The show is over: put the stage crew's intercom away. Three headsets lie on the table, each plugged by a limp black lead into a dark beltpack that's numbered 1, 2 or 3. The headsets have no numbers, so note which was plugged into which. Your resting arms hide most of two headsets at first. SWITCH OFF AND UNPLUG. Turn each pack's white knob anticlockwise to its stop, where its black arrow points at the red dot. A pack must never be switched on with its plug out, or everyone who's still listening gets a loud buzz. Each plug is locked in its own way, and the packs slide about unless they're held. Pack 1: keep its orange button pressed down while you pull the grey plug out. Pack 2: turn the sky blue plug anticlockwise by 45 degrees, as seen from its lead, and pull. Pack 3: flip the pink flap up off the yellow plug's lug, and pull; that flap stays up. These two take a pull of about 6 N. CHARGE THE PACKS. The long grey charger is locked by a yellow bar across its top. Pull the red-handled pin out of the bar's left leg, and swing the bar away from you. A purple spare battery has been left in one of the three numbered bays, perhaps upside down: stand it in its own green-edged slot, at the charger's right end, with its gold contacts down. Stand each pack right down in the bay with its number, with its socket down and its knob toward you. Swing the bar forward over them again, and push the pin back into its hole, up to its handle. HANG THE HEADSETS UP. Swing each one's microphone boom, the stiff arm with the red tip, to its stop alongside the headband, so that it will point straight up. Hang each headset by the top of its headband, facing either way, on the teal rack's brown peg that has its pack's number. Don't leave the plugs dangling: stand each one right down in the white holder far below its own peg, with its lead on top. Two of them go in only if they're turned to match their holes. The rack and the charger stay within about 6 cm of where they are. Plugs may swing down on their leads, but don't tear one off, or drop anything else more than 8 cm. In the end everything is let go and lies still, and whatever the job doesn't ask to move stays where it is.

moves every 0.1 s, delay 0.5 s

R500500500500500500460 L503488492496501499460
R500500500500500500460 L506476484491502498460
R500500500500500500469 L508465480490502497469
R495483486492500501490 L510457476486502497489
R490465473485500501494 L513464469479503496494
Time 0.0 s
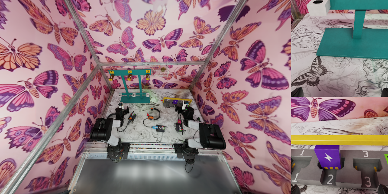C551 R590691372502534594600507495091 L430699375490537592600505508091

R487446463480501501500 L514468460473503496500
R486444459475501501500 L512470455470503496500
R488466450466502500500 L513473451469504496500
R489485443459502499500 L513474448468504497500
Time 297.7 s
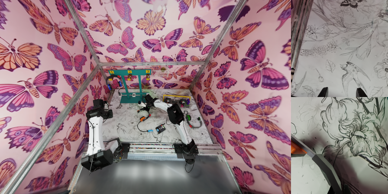C551 R488714374450585515528499596010 L414666333489591540597501523032

R494499499500497504491
R495499498499497503491
R496499498499497503491
R496500497499497503491
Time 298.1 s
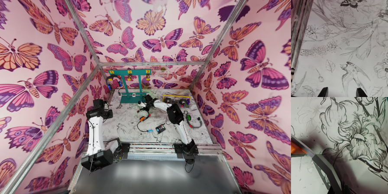C551 R487715375449585516527498596010 L414666333489591540597501523032

R496500497499497503491
R497500497499497502491
R498500498
hold
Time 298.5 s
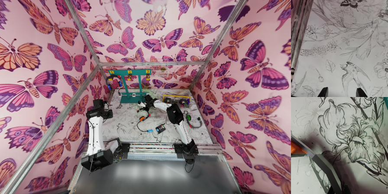C551 R486715376448584517527497596010 L414666333489591540597501523032

hold
hold
hold
hold
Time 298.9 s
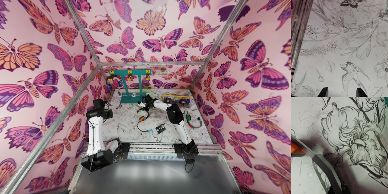C551 R485715375446583516525498597010 L414666333489591540597501523032

R501501501500501500525 L504501506500505500500
R501501501500501500525 L509501513499511500500
R501501501500501499520 L512502518498515501500
R501499502 L513500522499517501500
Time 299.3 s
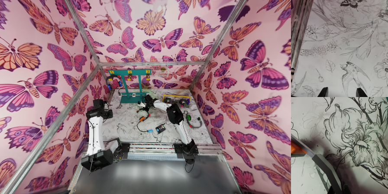C551 R485715375446583515524498597010 L414666333489591540597501523032

R501497502 L512496523500518501500
R501497503 L512495524501518501500
R511485500 L512495522501516501500
R520474497500502499500 L512497518501515501500
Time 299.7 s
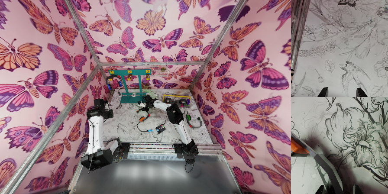C551 R485716374445583514524500597033 L415668335492592538599502516032

R528463494 L510497516501513501500
R525460495 L507496513502510500500
R527458489501504502500 L508496514502510500500
R528465479499505502500 L509497514501511500500
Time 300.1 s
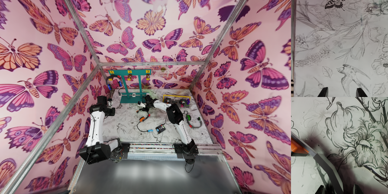C551 R485716374446583513524500597033 L419668341497593536600503500032

R532471468496506501500 L511497516501512500500
R522474478497505502500 L509497513501509500500
R522473479497506502500 L509498513501509499500
R525475476496508502500 L509497513501510499500
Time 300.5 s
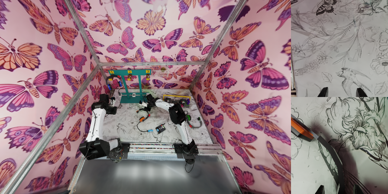C551 R492709373447584514527501596033 L421669344500594535599504490032

R532477468494509501500 L511498515501512499500
R525477475496507502500 L510498513501510499500
R524476476496508502500 L511499512501510499500
R526479473495510502500 L511499513501510500500
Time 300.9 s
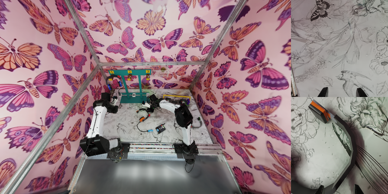C551 R499703365448584513531504595033 L423669347502594534598505481032

R532481466492511501500 L513499515501512500500
R526482473494509501500 L510499513502510499500
R525482475493511501500 L511499513501510499500
R528485471491514501500 L512499514501511499500
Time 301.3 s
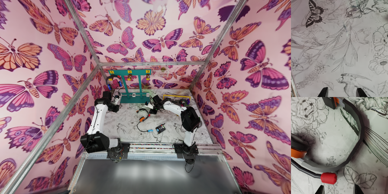C551 R507699357449585513538508592033 L426670350505595532596505472032

R531488467489515500500 L514500515501512499500
R533486465487518500500 L517502516500514499500
R533485465486521500500 L519503517500516499500
R525491473488516500500 L515501515501513499500
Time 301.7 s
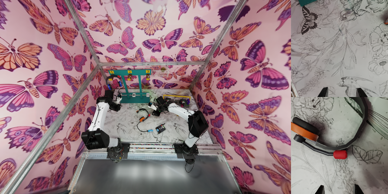C551 R514694349450585513546513588033 L428670353507595531593505463032

R525493472487517500500 L516503514501513499500
R525495472486519500500 L517503514501514499500
R528496468483522499500 L522504518500517498500
R528493468483524500500 L524506519500518498500
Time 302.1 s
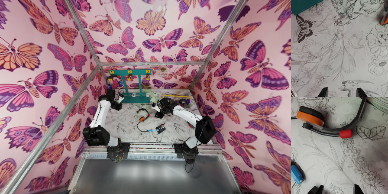C551 R522690340452587512559522578033 L432672357510595528588505452032

R526494470482525500500 L524507518500519498500
R526498469482525499500 L525507516500519498500
R524499471481525499500 L525507516501519498500
R523500472482525498500 L526508516501519498500
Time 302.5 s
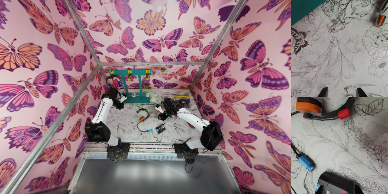C551 R529688333454588510571530563033 L437674361513596526581505441032

R523500473482526498500 L527509515500519498500
R522500473482526498500 L527509515500519498500
R523501473483526498500 L528510514500519498500
R522501473483526498500 L528511512500519498500
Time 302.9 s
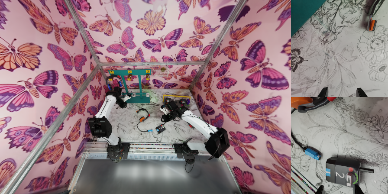C551 R535686326456589508584538540033 L444677365517596522569504428032

R521501473483526498500 L528511512500519497500
R521501474483526498500 L528512511500519497500
R520502475483526497500 L529512510500519497500
R520503475483526497500 L530513509499519497500
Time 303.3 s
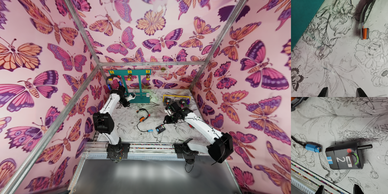C551 R541686321458591504590541512033 L451680369520596518555504416032

R519503476484526497500 L531514508499519497500
R518503476484527497500 L530515507499519496500
R517504478484526496500 L530516505499519496500
R515506479483526496500 L531516505499518496500
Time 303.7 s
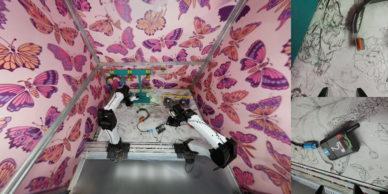C551 R546685315460592501590540480033 L460685373523596513537503407032

R513508482483526496500 L532516504499519496500
R512510483483526496500 L532517503499519496500
R507512488483526495500 L532517502498519496500
R502514492482525495500 L531518501498518496500
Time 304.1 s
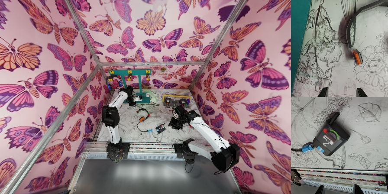C551 R550685311461592499582534453033 L468690375525596507520502402032

R492520502483521495500 L529516500498517496500
R484525512485517495500 L526515498498515496500
R479525517489513496500 L523513498498514496500
R485516514494509497500 L516509498498510497500
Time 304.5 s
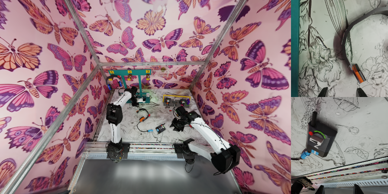C551 R552687309463593495570525433033 L476695376527596503504502400032

R486510515498507498500 L511505498498506497500
R486505515499506499500 L507503497497503497500
R486506515499505499500 L505502497497502497500
R488507512498505498500 L505502497497502497500
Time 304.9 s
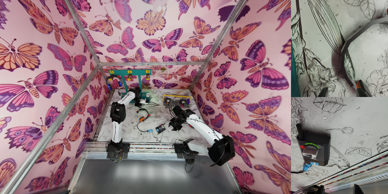C551 R549695312466593484558507419033 L483699377528596499489502401032

R491505509499504499500 L505503496496502497500
R493503507499503499500 L504503496497501498500
R494502506 L502502496
R494502505499502499500 L500501496
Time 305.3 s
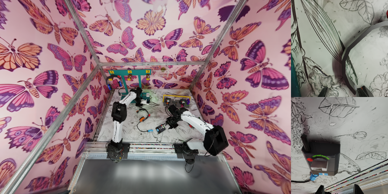C551 R544699317467593483553503415033 L485700377529596498485503401032

R494502504 L500501497
R495502503498502498500 L499501497
R497501502 L499501498
hold
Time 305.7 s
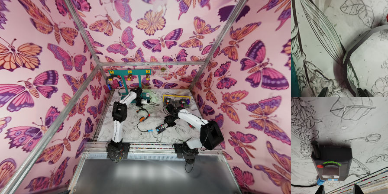C551 R542701320467593482550502414033 L486701377531595497484502401032

R500498498
R501498497
R501498497
R502498497
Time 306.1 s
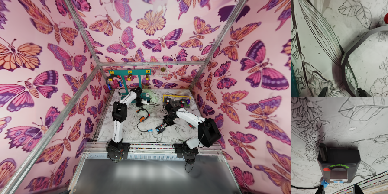C551 R540702322467593481549500413033 L486701377531595496484501401032

R502498497
R502498498
R502498498
R502498499
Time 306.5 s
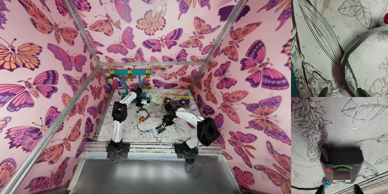C551 R539702322467593481549500413033 L486701377531595496484501401032

R501499499
hold
hold
hold
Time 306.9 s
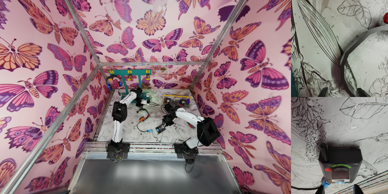C551 R540702322467593481549499413033 L486701376531595496484501401032

hold
hold
hold
R501500500500500500540
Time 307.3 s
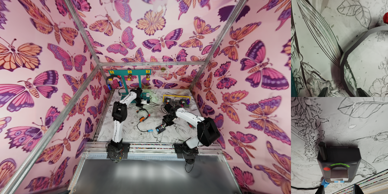C551 R540702321467593481549499413033 L486701376531595496484501401032

R501500500500500500540
R501500500500500500534
R501501500500500500513
R501501500500500500507
hold
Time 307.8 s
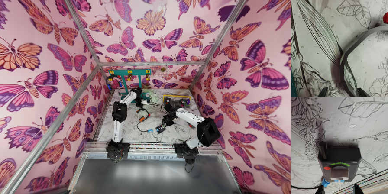C551 R540702321467593481549499413052 L486701376531595495484501401032

hold
hold
R497512498 L501511499
R495521497501500499500 L501521499500499501500
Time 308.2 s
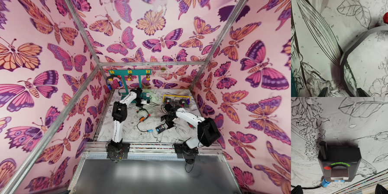C551 R540702322467593481549499413085 L486701376531595495484501401032

R494527497 L502526499500498501500
R492526499501501498500 L503522504502497501500
R493521503 L503515507502497500500
R493519503 L503513507502498500500
R495518501 L503513506
R495518500 L503516504
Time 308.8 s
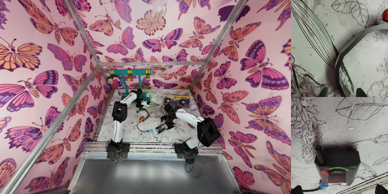C551 R539705320468593481549499413085 L486706374530595493483498401032

R496517499 L503517503
R495516499 L503517503
R495516498 L503517502
R496516498 L502517502
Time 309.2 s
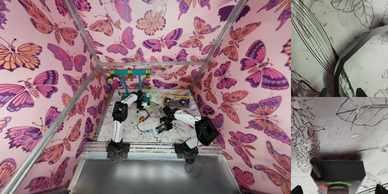C551 R538710320469593483549500413085 L487709375530595495484500401032

R497514499 L502514502
R498511499 L501511502
R499508499 L500508502
R499508498 L500507502
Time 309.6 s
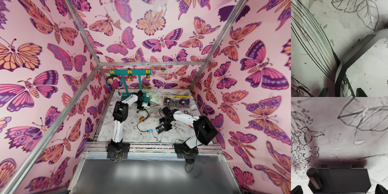C551 R537713320469593483549500413085 L488712375530595495484500401032

R500508498 L499507501
R500508498 L499508501
R500507498 L499507501
R500504499 L499505501
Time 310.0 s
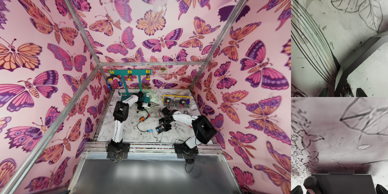C551 R536714320468593483548501412085 L488714375530595496484501401032

L499502501
hold
hold
hold
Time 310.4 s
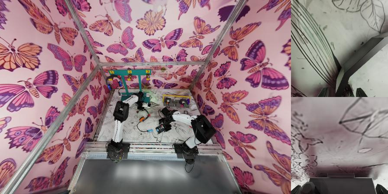C551 R536716320469593482548499412085 L488715375530595495485500401032

R500500499500500500465 L500499501500500500467
R500500499500500500465 L500499501500500500467
R500500499500500500480 L500499501500500500486
R500500500500500500487 L500499499500500500492
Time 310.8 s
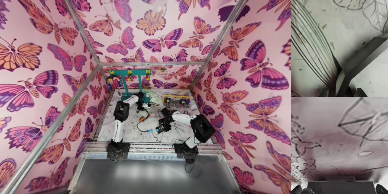C551 R536716320469593482548499412085 L488716375529595495485499401032

R500500500500499500487 L500499499500500500492
R500500500500499500487 L500499499500500500492
hold
hold
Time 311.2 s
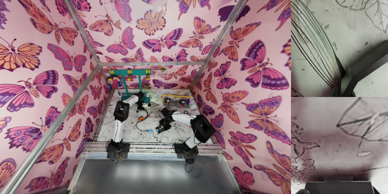C551 R536716320469593482548499412064 L488716376530595496485500401008

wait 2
R501477501501500500490 L499478499
R503454503502500500490 L499456499
R508449513508498502490 L495442501504497499492
R510450523514496505490 L492435504509495496492
R515465522515495505490 L489440501510494496492
R519475527517493503490 L486442503514492494492
R520477533522491503490 L481447505517489493492
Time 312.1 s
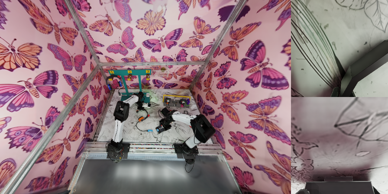C551 R537714319472594481548497412064 L488714375528596494485499401008

R520476540526489502490 L479448507520487492492
R520474545530488502490 L481444513524487491492
R520475547531487500490 L484440519527487490492
R520476548531487499490 L484440520528487490492
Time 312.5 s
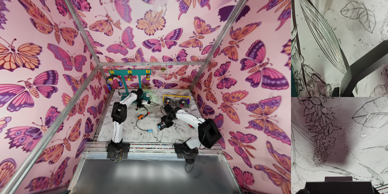C551 R541704325470595492550509414064 L487698376532595504489508401008

R520476548531487497490 L483441520528487490492
R520476548531487495490 L483440520528487489492
R520474548532487493490 L483438521529487489492
R521473549532487492490 L483435522529487489492
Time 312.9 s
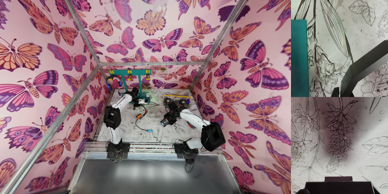C551 R549699335471595509558525422064 L479687375536591521502522402008

R522471550532487490490 L483434521530487488492
R522469552532488489490 L482432520531487488492
R522468553532488487490 L481431519531488488492
R522467553532489486490 L481428519532488488492
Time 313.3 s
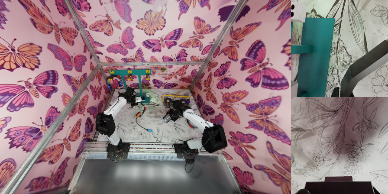C551 R556697345474593526567537436064 L474676377539582542515540409008

R523467553532489485490 L481425519533488487492
R524468553531490484490 L480424517533488487492
R524468553530491482490 L479421516534489487492
R524467554529491481490 L479419515535489487492
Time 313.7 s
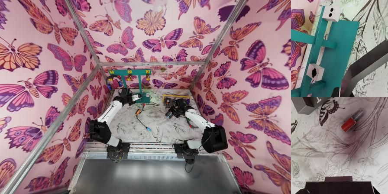C551 R563694356481588543578540452064 L468664379539569561529554421008

R525465554529492480490 L479417514536490487492
R519467543525494486490 L485429510530492490492
R519463544526495485490 L483427508530492490492
R520462547526495483490 L481424506532492490492
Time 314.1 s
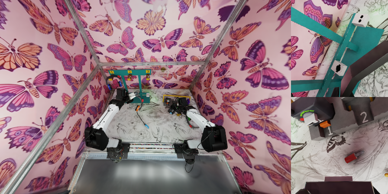C551 R570690366489580558588535469064 L463653382537551577543564437008

R524463552527495480490 L477418505535491488492
R520465543523497485490 L482426502531493490492
R516469539522498489490 L483424500531494491492
R512471537522498492490 L484425497530494491492
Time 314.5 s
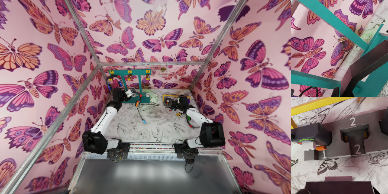C551 R576689375496573568595524480064 L459642385535534587553570452008

R511477536520499493490 L483426496530494491492
R509478529517500495490 L486435494526495493492
R507478523516500497490 L487439493525496494492
R506476521515500499490 L487442492523496494492
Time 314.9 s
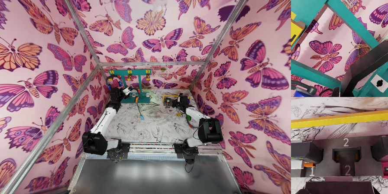C551 R581690383503567574599510487064 L454634388531517594561572467008

R506478520515501499490 L487444492523496494492
R505480519513501500490 L488446492522496495492
R505480518513501500490 L489448492521496495492
R505478517513501500490 L489451492520496495492
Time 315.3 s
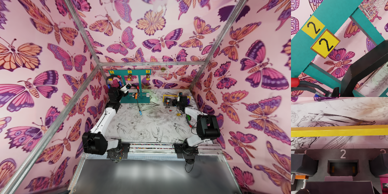C551 R583692388505563578599505489064 L452626390529504596565572477008

R505479517513501500490 L489452492519496495492
R505481516512501500490 L488453493519496495492
R505481515511501500490 L489457493517497496492
R505481513510501500490 L491460493516497496492
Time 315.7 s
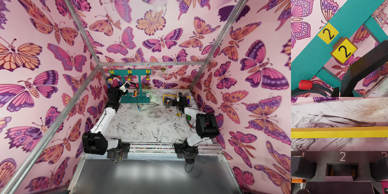C551 R583694389505561579599505489064 L450621390527496596568572484008

R505482512509501500490 L492462492515497497492
R505481511509501500490 L493462492515498497492
R505481511509501500490 L493463492514498497492
R505481511509501500490 L494464492514498497492
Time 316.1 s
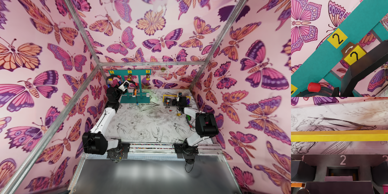C551 R583694391505559580599505490064 L449618390526491596569571488008

R504482511509500500490 L495466492513498498492
R503483510508500500490 L496469492512498498492
R500485508507500500490 L497474493510499499492
R499489505505499501490 L498478493508499499492
